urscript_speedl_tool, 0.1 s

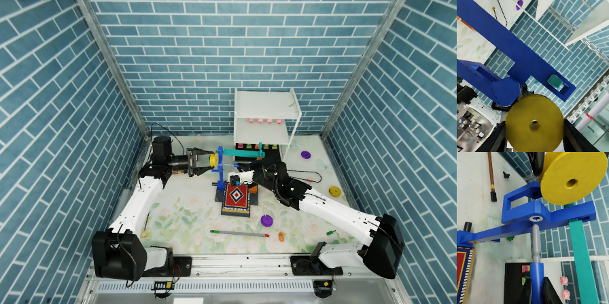R 49 625 435, -65 35 67, 4 -87 50, 13. L -66 582 433, 95 18 25, -3 -75 66, 55. Camera 892, 0 78 63, 100 0 0

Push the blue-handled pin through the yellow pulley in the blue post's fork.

speedl(in_tool([0.000, 0.000, 0.000, 0.00, 0.00, 0.00]), a=5) # right
rq_move(255) # right
speedl(in_tool([0.018, -0.008, 0.004, -0.05, 0.05, 0.01]), a=5) # left
rq_move(215) # left
